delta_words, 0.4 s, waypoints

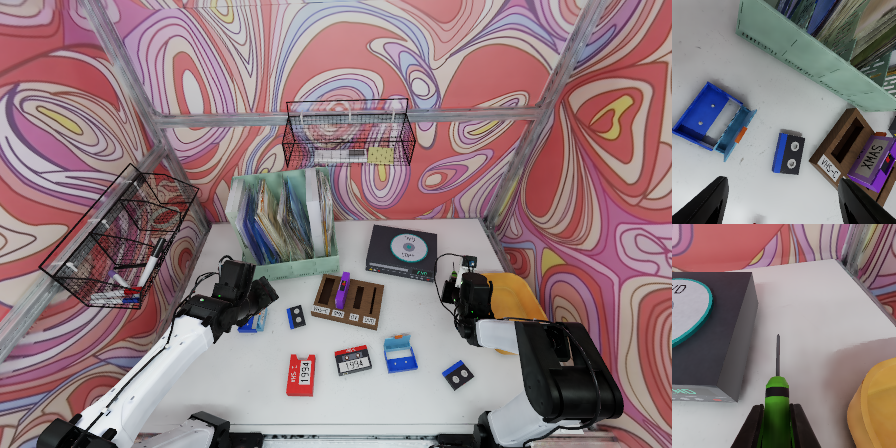R 339 762 497, 16 47 87, 98 4 -20, 15. L -225 681 397, 7 81 59, 80 -40 45, 74. Camera 843, -2 71 70, 100 3 0

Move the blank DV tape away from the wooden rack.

R left 2 up 146 near 16 tipnear 6 close 15 L right 86 down 101 near 22 tipaway 5 cw 8 tipleft 27 open 1
